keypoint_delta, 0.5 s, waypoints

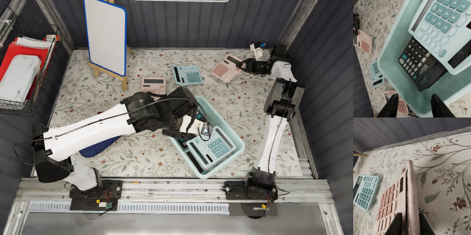R 318 826 726, -74 46 50, 66 66 36, 18. L 28 632 309, 41 84 34, -27 47 -84, 41. Camera 870, 0 89 46, 100 0 0

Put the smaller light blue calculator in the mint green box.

R497394487531496544512461537 L488519631545478495463523493
